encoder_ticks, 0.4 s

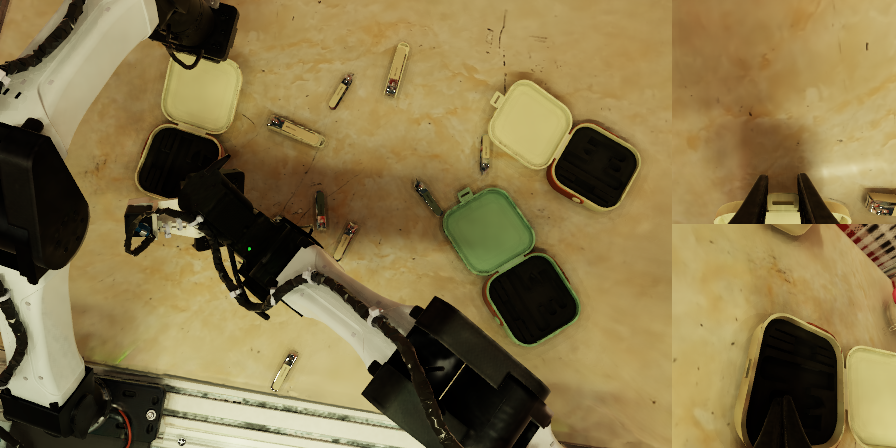R joints 61 135 87 11 0 -46, 301 228 28, 40 69 -60, 83 2 56, 0. L joints -10 132 114 -57 0 -2, 499 228 65, 23 -3 -97, -14 -99 -1, 20. Camera 150 0 767, 18 3 -98, 16 -99 0
2741,3584,3042,2169,2044,1529,0,1936,3555,3340,1396,2044,2030,20

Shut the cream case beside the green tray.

2741,3597,3047,2158,2046,1529,0,1936,3421,3280,1313,2045,2030,18
